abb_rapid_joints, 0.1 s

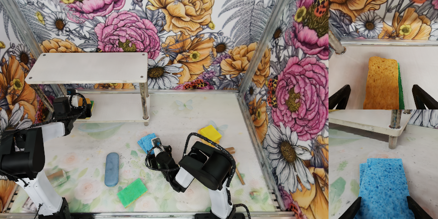R joints 50 111 26 59 22 10, 312 -37 34, 83 40 -39, 43 -90 0, 65. L joints 7 106 59 20 5 2, 516 347 124, 89 1 -46, 1 -100 0, 93. Camera -139 -68 880, 64 -2 -77, -1 -100 1
T_ROB_R: MoveAbsJ [49.6,110.5,26.3,59.1,21.6,10.1], vmax, fine, tool0;
T_ROB_R: g_MoveTo 65.5;
T_ROB_L: MoveAbsJ [6.7,105.9,58.7,19.8,5.3,2.5], vmax, fine, tool0;
T_ROB_L: g_MoveTo 92.9;

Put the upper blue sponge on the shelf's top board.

T_ROB_R: MoveAbsJ [50.1,98.3,27.7,47.8,22.8,10.4], vmax, fine, tool0;
T_ROB_R: g_MoveTo 53.2;
T_ROB_L: MoveAbsJ [6.9,98.7,57.0,15.8,5.3,2.9], vmax, fine, tool0;
T_ROB_L: g_MoveTo 94.2;
